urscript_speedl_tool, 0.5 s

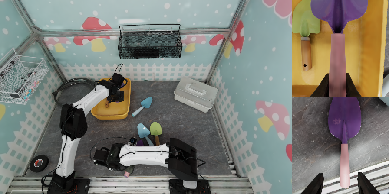R -94 806 216, 8 97 24, 93 2 -37, 55. L -188 798 615, -1 92 39, 100 1 1, 23. Camera 887, 0 78 62, 100 0 0

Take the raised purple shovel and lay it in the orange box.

speedl(in_tool([-0.001, 0.000, -0.001, 0.00, 0.01, 0.01]), a=5) # right
rq_move(102) # right
speedl(in_tool([0.000, 0.000, 0.000, 0.00, 0.00, 0.00]), a=5) # left
rq_move(255) # left
